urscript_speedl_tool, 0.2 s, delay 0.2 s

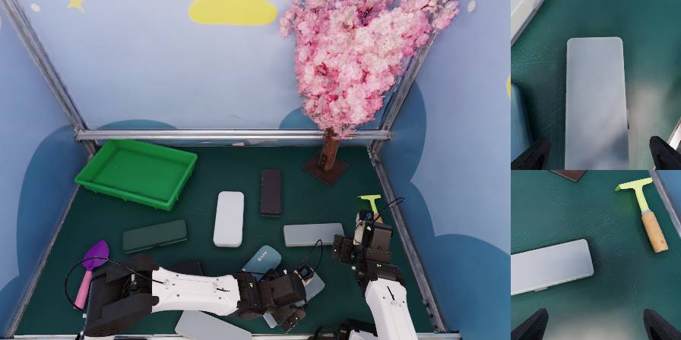R 298 791 388, 13 75 65, 98 0 -19, 92. L 103 839 259, 46 83 32, 57 0 -82, 92. Camera 891, 1 76 65, 100 -2 0

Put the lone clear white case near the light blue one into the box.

speedl(in_tool([0.000, 0.000, 0.000, 0.00, 0.00, 0.00]), a=5) # right
rq_move(0) # right
speedl(in_tool([-0.021, -0.006, 0.021, 0.00, -0.02, 0.00]), a=5) # left
rq_move(0) # left
